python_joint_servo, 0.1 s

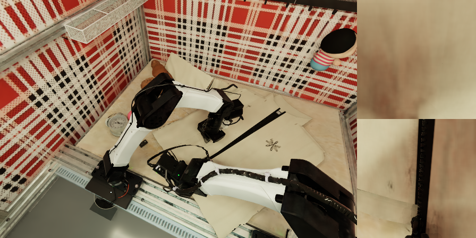R joints 84 108 66 -32 18 114, 96 76 39, 33 23 -92, -48 -79 -37, 9. L joints -43 127 95 -63 0 -12, 293 33 23, -6 5 -100, -52 -85 -1, 0. Camera -116 -7 700, 55 24 -80, 40 -92 0
right.servo_j([1.458, 1.876, 1.151, -0.561, 0.318, 1.986])
right.gripper.move(0.009)
left.servo_j([-0.748, 2.210, 1.660, -1.096, -0.008, -0.203])
left.gripper.move(0.000)

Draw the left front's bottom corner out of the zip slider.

right.servo_j([1.485, 1.743, 1.051, -0.494, 0.370, 1.985])
right.gripper.move(0.000)
left.servo_j([-0.662, 2.156, 1.583, -0.969, 0.186, -0.148])
